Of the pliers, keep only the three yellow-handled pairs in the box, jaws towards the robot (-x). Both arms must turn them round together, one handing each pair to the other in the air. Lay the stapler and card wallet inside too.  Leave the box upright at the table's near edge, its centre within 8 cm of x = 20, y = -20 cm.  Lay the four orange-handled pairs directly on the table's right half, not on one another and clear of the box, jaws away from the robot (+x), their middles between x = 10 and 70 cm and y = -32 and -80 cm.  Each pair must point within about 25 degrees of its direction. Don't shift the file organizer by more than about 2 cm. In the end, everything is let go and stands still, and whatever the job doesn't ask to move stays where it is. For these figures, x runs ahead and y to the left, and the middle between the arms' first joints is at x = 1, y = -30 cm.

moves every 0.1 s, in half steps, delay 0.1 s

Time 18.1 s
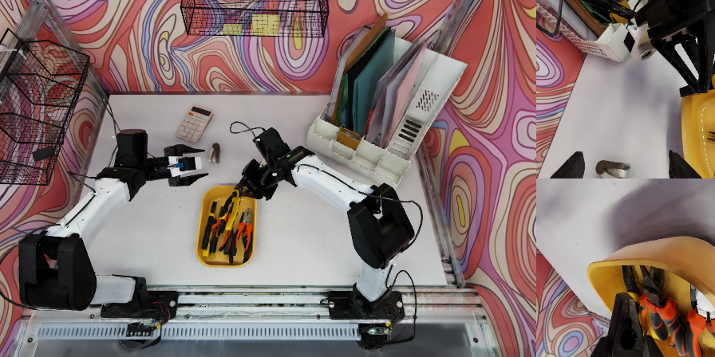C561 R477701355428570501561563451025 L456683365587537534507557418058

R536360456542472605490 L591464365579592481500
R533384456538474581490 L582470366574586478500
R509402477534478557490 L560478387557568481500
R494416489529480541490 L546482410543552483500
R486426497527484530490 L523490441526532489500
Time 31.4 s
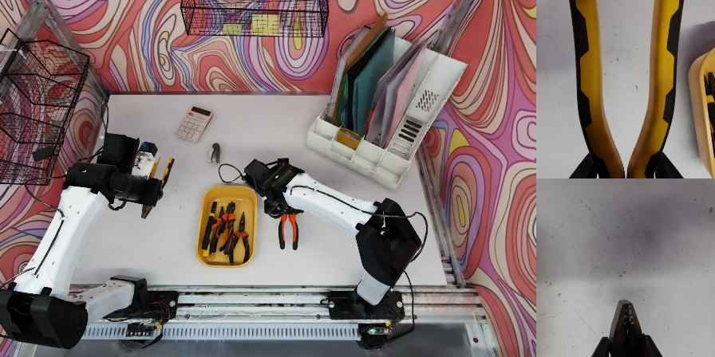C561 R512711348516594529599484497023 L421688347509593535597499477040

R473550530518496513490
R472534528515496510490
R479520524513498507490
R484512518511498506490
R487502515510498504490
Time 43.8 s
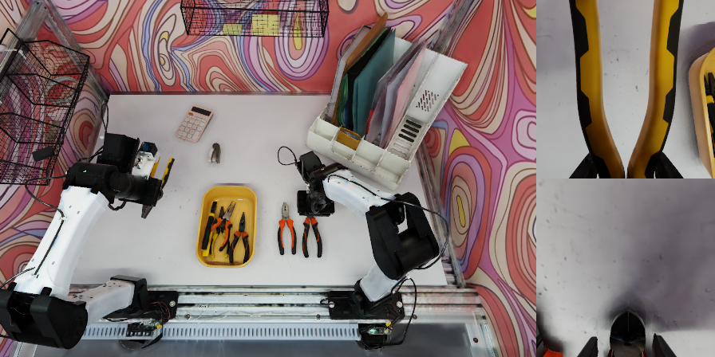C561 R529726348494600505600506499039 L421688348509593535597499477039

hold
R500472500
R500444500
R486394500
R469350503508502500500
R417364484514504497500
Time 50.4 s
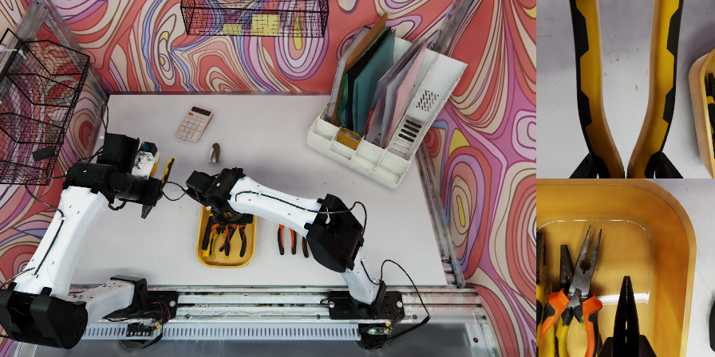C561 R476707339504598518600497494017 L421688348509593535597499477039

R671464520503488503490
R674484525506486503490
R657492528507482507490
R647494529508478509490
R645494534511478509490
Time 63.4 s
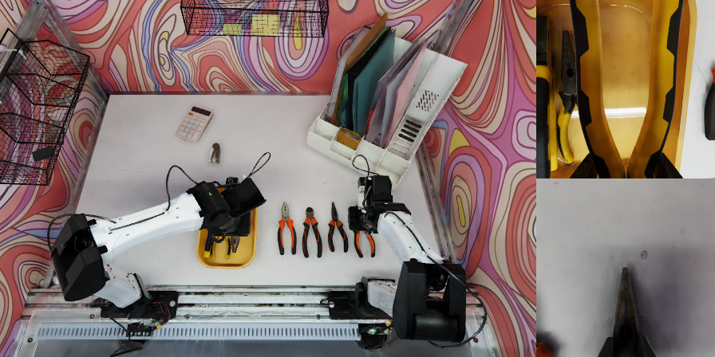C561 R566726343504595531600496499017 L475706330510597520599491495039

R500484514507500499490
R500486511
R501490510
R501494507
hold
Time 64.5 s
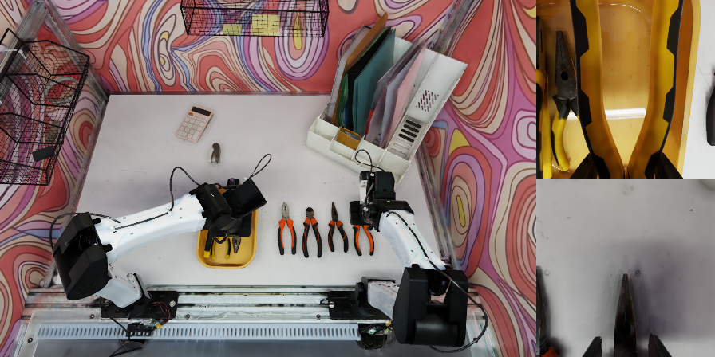C561 R566720347504592538600496500033 L475711330510598520599491495039

R497482475487500501500 L510556504
R496482470484500501500 L511538503501500493490
R497476472487500501500 L508534503501500493490
R500478475489500500500 L503534500
R499488473487500501500 L501532499
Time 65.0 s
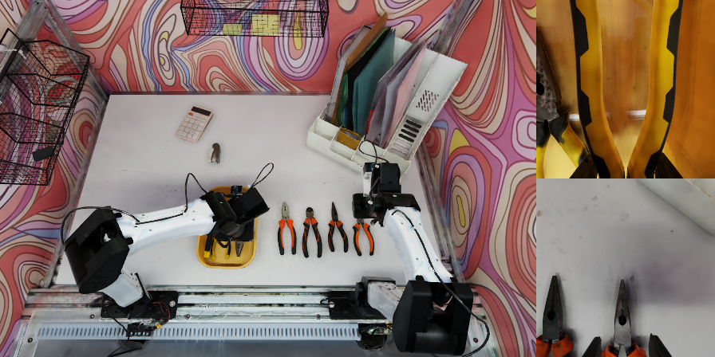C561 R566712349504592540600496499033 L476720331509598520600491495039

R497496472484500501500 L500528497
R497498475487500501500 L500524497
R499498476487500501500 L499524496
R499498476489500500500 L497522494
R499496479490500501500 L497524494
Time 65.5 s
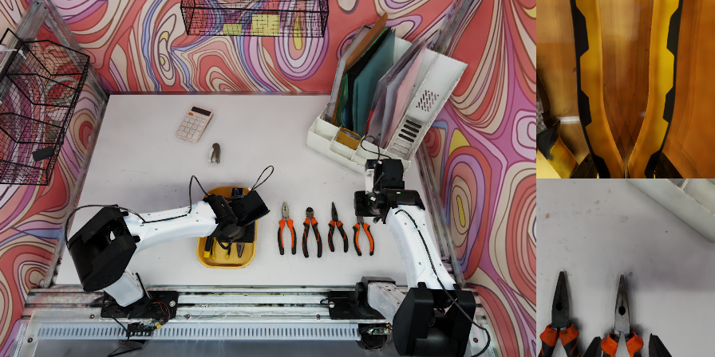C561 R567707348504592539600496499033 L477724331510597520599491495039

R497500480490500501500 L497520494
R499506482490500501500 L494516494
R497512480489500500500 L494512494
R497514480490500501500 L494510494
R499514482490500501500 L494510494
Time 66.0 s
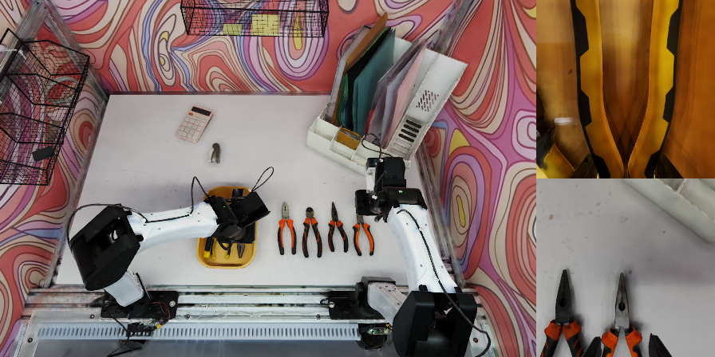C561 R566705347504592538600496499033 L477726331510597520599491495039

R500514483490500501500 L496510493
R497512486492500500500 L496508493
R497510489494500500500 L497506494
R499508493
R500508494
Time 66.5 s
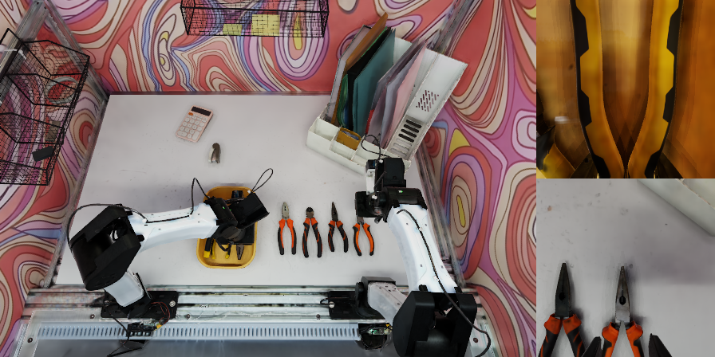C561 R566706346504593536600496500033 L476727330510598519599491495039

R501508496
R500508497
R500506497
R500506497
R500506497
R500504497
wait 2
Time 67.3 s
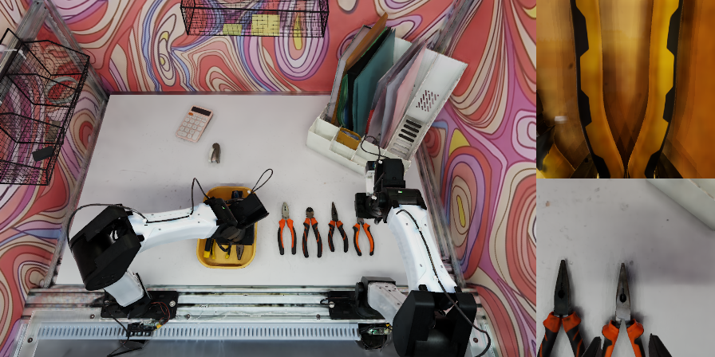C561 R566707345504594535600496499033 L476727330510598519599491495039

hold
R477496511500500503500 L500498500500500500514
R453492521499500507500 L500500500500500500511
R408482540497502511500 L500474500500500500510
R379464560501508516500 L496450499
R357454571503512520500 L496406499
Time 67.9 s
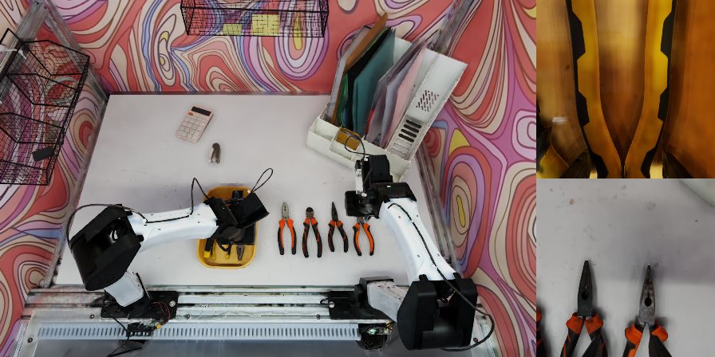C561 R560708346501595531600499502033 L477727331511597520599490495049

R351454568501518521500 L497368500
R344464553498520521500 L465362512500502503500
R340470537497522520500 L425374521499504510500
R336480513494522520500 L372414542496506516500
R336484496493522518500 L344440555496510518500
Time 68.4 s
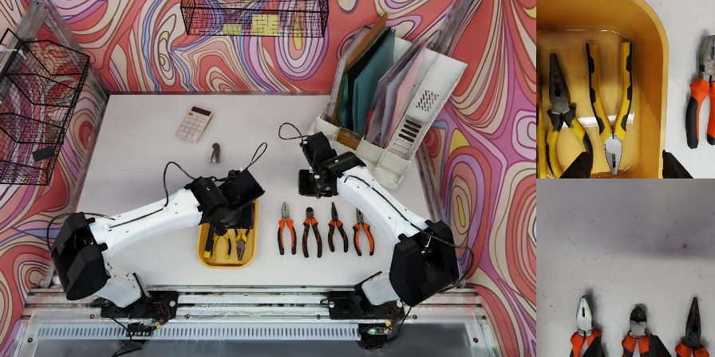C561 R523702358488595529599513501033 L475703336516596523599485494049

R336492482493520516500 L331454557498516518500
R338494472491520514500 L334456548500524517500
R338498469491520514500 L337454531503528514500
R340500469493520513500 L337454520503530514500
R347510476494518511500 L343454506506532514500
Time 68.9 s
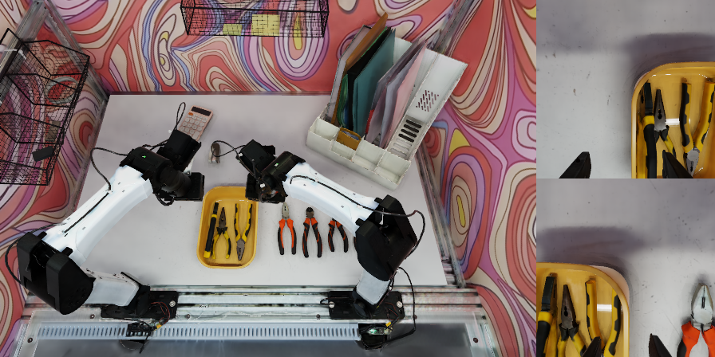C561 R488703352480595524597522495033 L441693351509596526599492494049

R354520483496516507500 L350454496506532514500
R385526495499514504500 L381460491506532511500
R412528502500512500500 L411464489504528507500
R456514507501508499500 L458476491501526504500
R480500511504506499500 L487484490499520501500
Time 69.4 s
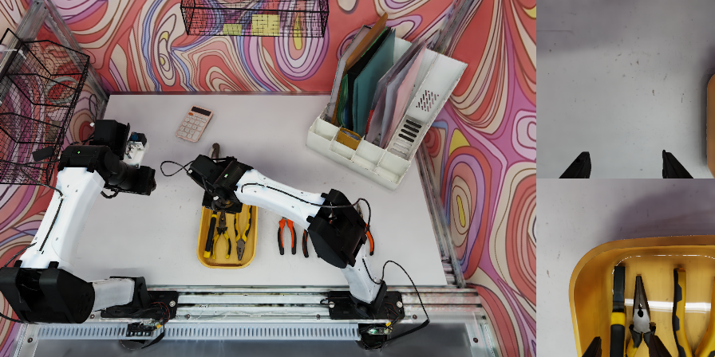C561 R463708348476595520596526489033 L414687353505595529599499486049

R496492510504504499500 L503488492500514500500
R497490508506502500500 L504488493499508499500
R497490508 L503488494
R496490507 L503488494
R496492507 L501490496
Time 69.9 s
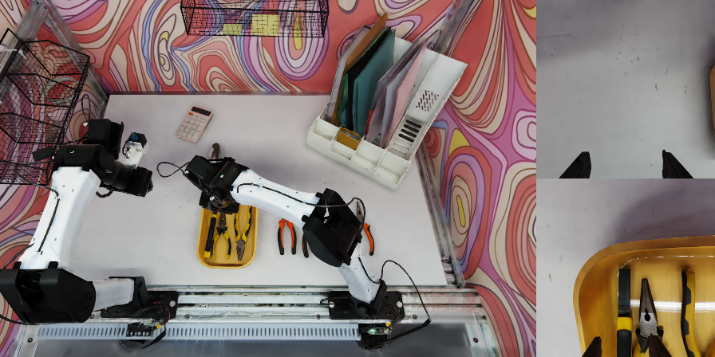C561 R461709349477595521596526487033 L413686352507596529597500477049

R496492504 L500494497
R497498503
R499500499
hold
hold
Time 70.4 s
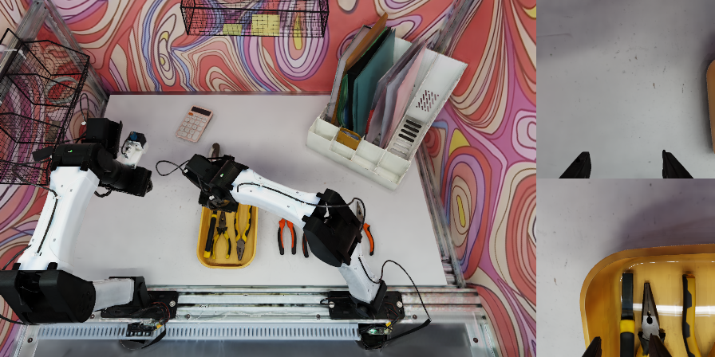C561 R460708350477595523596526487033 L413685351507596528597499477049

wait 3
R494528500499500499492
R490550499499500499492
R487566498499500499495
R490572496
R493560496
R492546500
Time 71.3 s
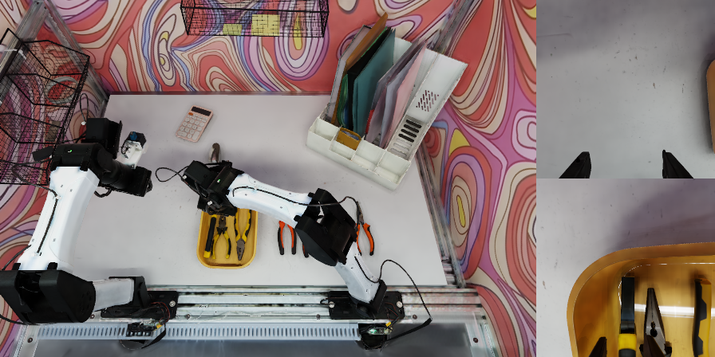C561 R459715349478595522596526488026 L413685351507596528597499477049

R493538501
R496536501
R499540499
R499540499
R499540499
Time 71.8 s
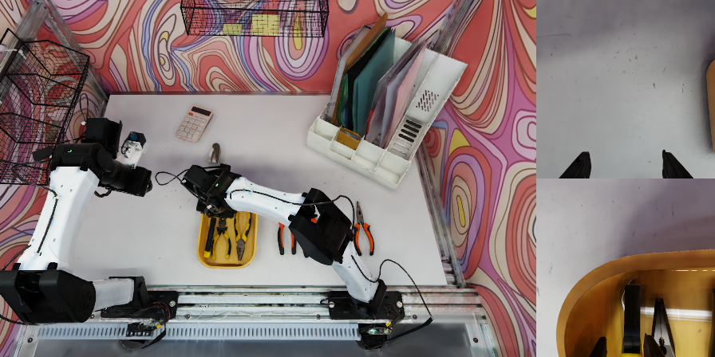C561 R457720350476594523595527488026 L413685351507596528597499477049

R501538499
R503532497
R506526497
R506522497
R506522497
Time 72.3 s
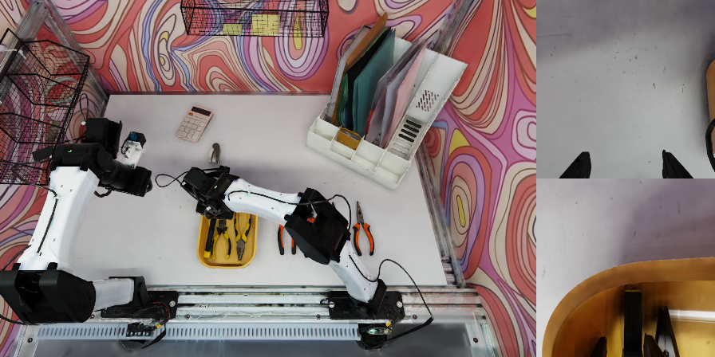C561 R456722350476594523595527488026 L413685351507596528597499477049

R506522497
R504518496
R503512497
R501504499
hold
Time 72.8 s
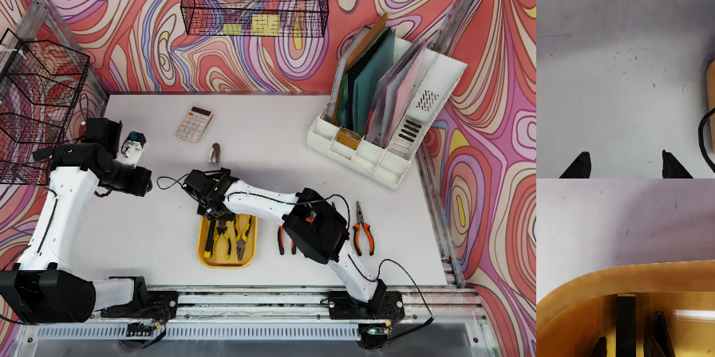C561 R456725349477595523596526487026 L413684351507596528597499477049

hold
R501500499499500499474
R501500499499500499474
R501500499499500499487
R501500499499500499486
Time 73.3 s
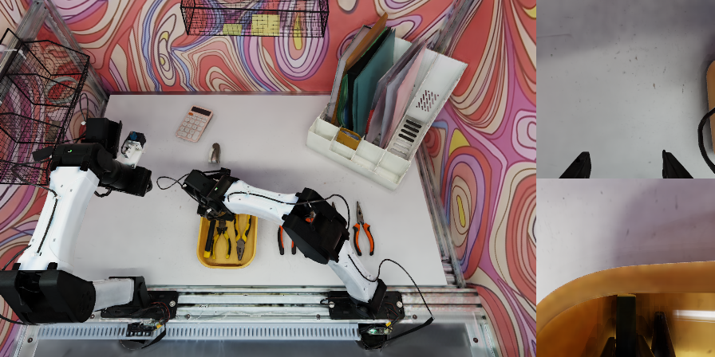C561 R456725350477595523596526487015 L413684352507596529597499477049

R501500499499500499486
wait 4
R516476493497500497490 L500502500500500500526
R528452489496498493490 L500500500500500500526
R541408485496498493490 L500502500500500500513
R550366485
R551326489
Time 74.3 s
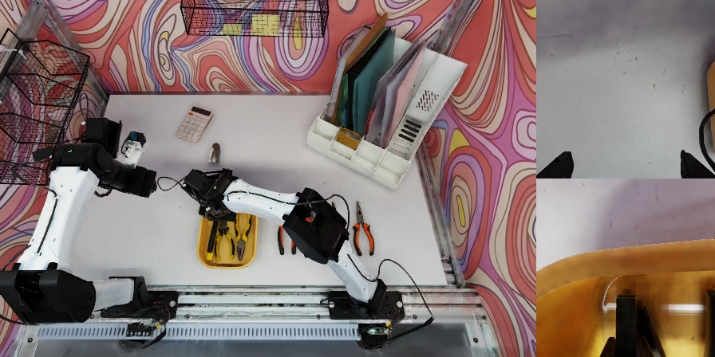C561 R460724348483597519597520486015 L413684352507595529597499477074

R550298493504496507490
R538286499510490513490
R532290507514486517490
R500326514528452523490
R470356518542420529490
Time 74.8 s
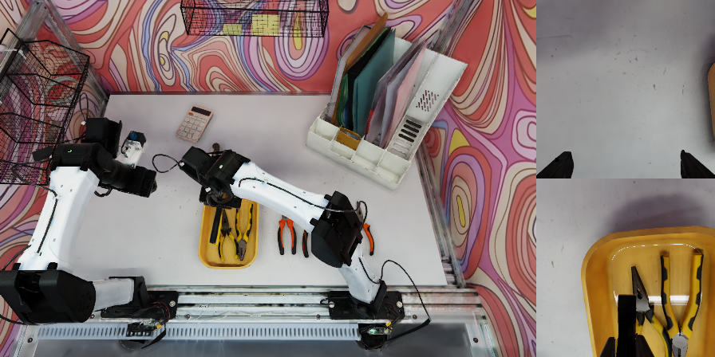C561 R465695347482596520598520490015 L413684352507595529597499477074

R449390514554396529490
R433404518563386533490
R431408518572386533490
R428402518580386536490
R429388516589388539490
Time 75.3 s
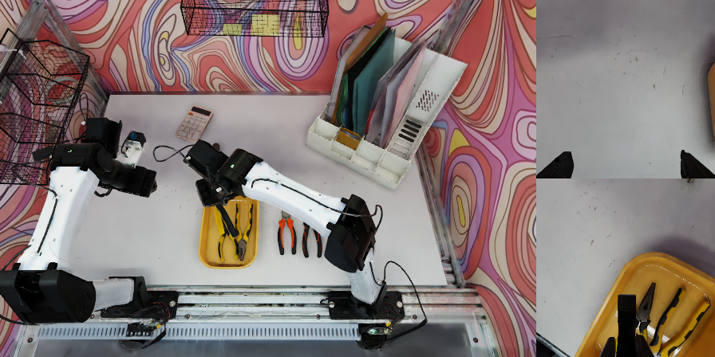C561 R459689347464590523584520550015 L413684352507595529597499477074

R432378514594390542490
R438372511603394542490
R442368509607398543490
R449368505613404543490
R453364501618408543490
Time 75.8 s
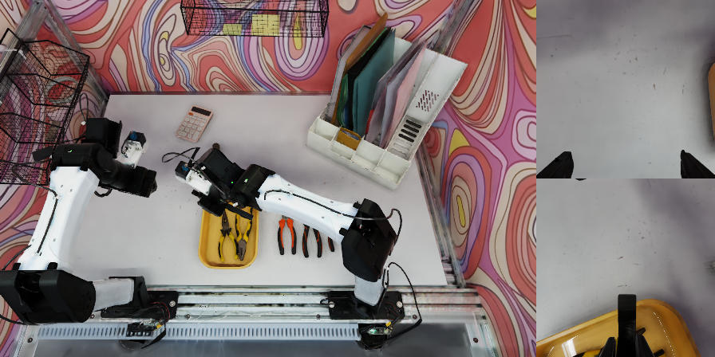C561 R453689345442577526534494594015 L413685352507595529597499477074

R462362495624412543490 L527486496497502500500
R466356491628416545490 L554472498496506499500
R475354486634420548490 L598448499494516497500
R480352483638424549490 L627428504494522497500
R489348480644432552490 L644424495496526496500
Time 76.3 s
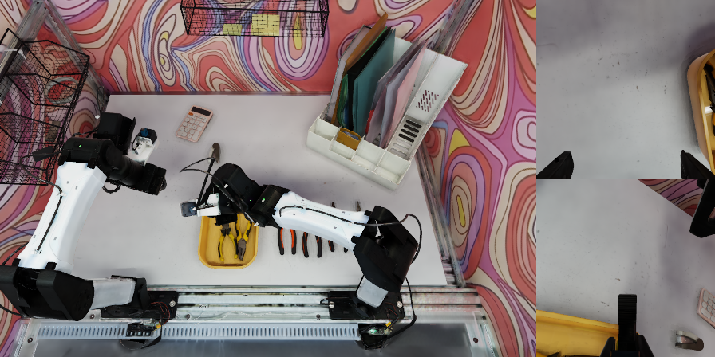C561 R452690339424560524485447584015 L423680352511595528595498470074

R494342480648436553490 L647426484494524497500
R500336480648444556490 L643434468499524493500
R506332477645450559490 L643436463503524492500
R507344482620460556490 L618450460504520493500
R510366482594470547490 L599458467504518493500
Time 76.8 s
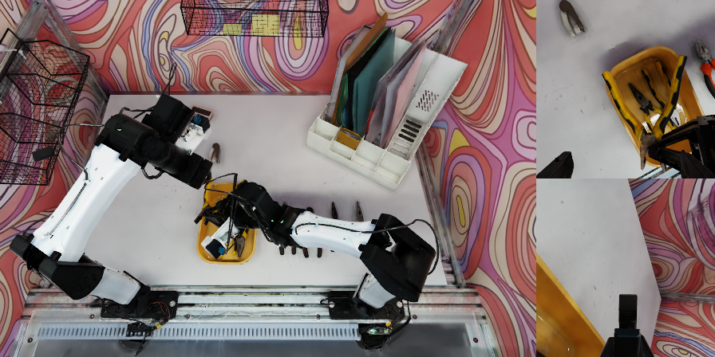C561 R455691332411540522467410529015 L456664350524593527585493448074

R501372490568480543490 L552478482503508497500
R499374496552486541490 L520490492
R497372500541490541490 L503498497
R497376500534492540490
R500382500531494537490
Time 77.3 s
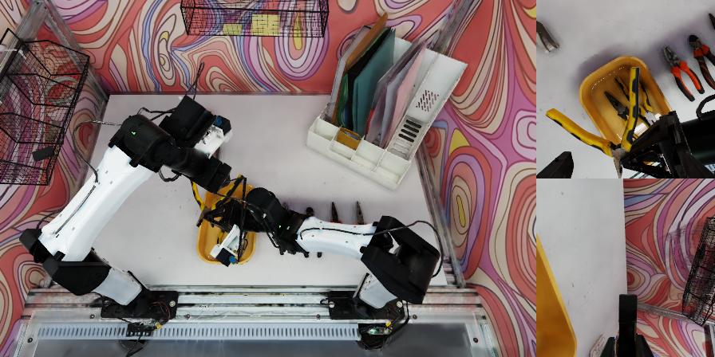C561 R456689330407532520469405505015 L466661346529592527581491442074

R500386500529494536490
R500392500527496536490
R496408501522496531490
R496436501517498523490
R494462503510500516490
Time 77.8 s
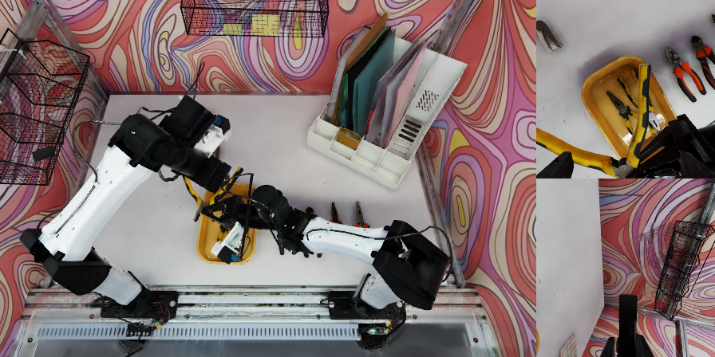C561 R456680330404521520478402496015 L465660347528592528582492443074

R497476503507500510490
R499484504504502507490
R500492503
hold
hold
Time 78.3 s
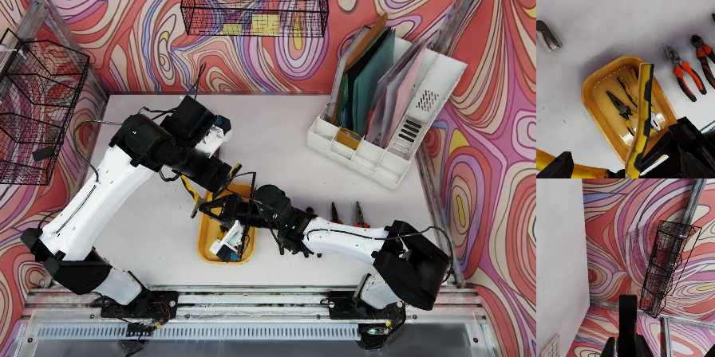C561 R456675330403513520485402491015 L465661346527592527582493443074

R500504503
R500504503
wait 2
L487502498494490494507
L476506498490478487507
L455512494482460476500
L438514491476446467500
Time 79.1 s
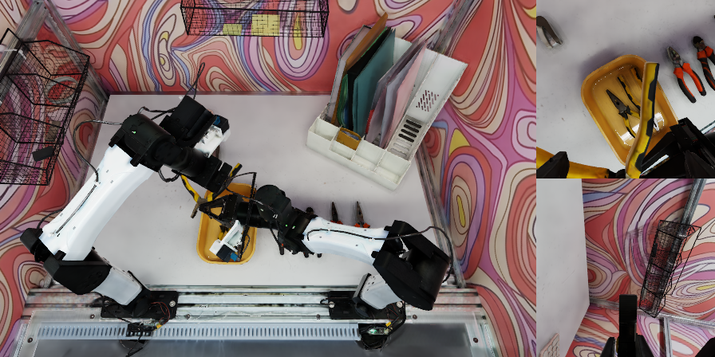C561 R456675330403513520485401491015 L464662347527593526585490448081

L432508488476438459500
L439504487478436455500
L455516488478442457500
L468528493480450460500
L490540499487468470500
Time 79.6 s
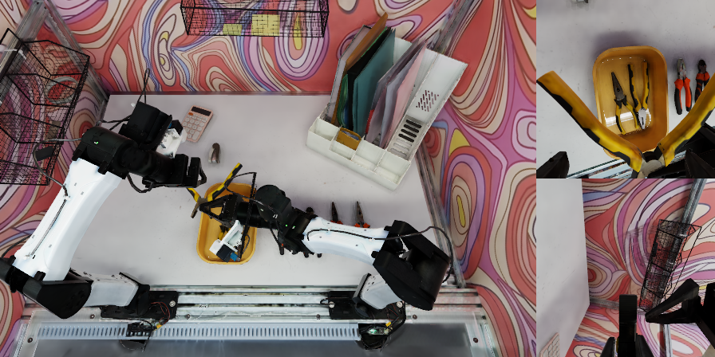C561 R456675330403513520485402491015 L448666345534591525594468488081

L506544503494484480500
L514524506500494486500
L511506509503498489500
L508494506504498490500
L504496501504500493500
